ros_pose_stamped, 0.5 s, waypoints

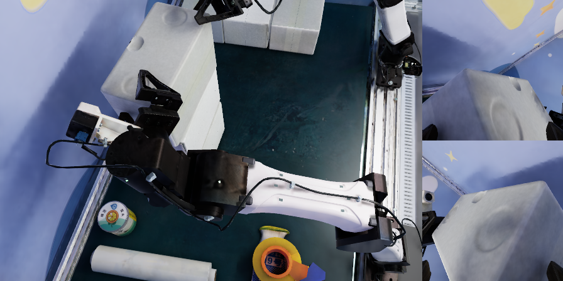R 489 35 453, 69 69 -19, 42 -60 -68, 95. L 546 231 452, 60 -79 -11, -47 -46 75, 95. Camera 304 477 896, 19 -40 -90, -96 -25 -10
right_pose: {position: {x: 0.4886, y: 0.0349, z: 0.4528}, orientation: {x: -0.771, y: -0.010, z: -0.456, w: 0.444}}
right_gripper: {position: 0.0955}
left_pose: {position: {x: 0.5458, y: 0.2311, z: 0.4518}, orientation: {x: 0.746, y: -0.024, z: 0.418, w: 0.518}}
left_gripper: {position: 0.0952}

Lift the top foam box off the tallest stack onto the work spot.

right_pose: {position: {x: 0.4880, y: 0.0354, z: 0.4514}, orientation: {x: -0.773, y: -0.009, z: -0.454, w: 0.443}}
right_gripper: {position: 0.0965}
left_pose: {position: {x: 0.5456, y: 0.2311, z: 0.4527}, orientation: {x: 0.744, y: -0.025, z: 0.420, w: 0.519}}
left_gripper: {position: 0.0960}
